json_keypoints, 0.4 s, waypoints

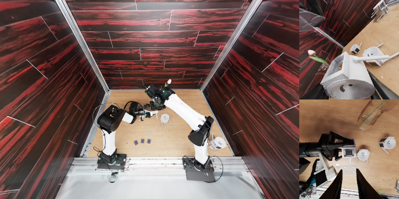R 322 -1 225, 32 6 -94, 21 -98 1, 32. L 368 13 126, 26 -96 -8, -66 -12 -75, 72. Camera -58 26 795, 63 4 -78, 5 -100 -1
{"right": {"points": [282.6, -9.2, 338.3, 316.0, 24.0, 224.9, 327.1, -26.8, 225.3]}, "left": {"points": [336.6, 128.0, 134.9, 338.1, 7.1, 91.4, 398.3, 18.1, 159.9]}}

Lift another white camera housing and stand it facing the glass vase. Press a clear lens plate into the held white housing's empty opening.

{"right": {"points": [282.6, -9.2, 338.3, 317.1, 18.9, 225.0, 326.0, -21.7, 225.2]}, "left": {"points": [335.7, 126.5, 150.5, 347.1, 6.3, 128.7, 376.1, 12.4, 170.2]}}
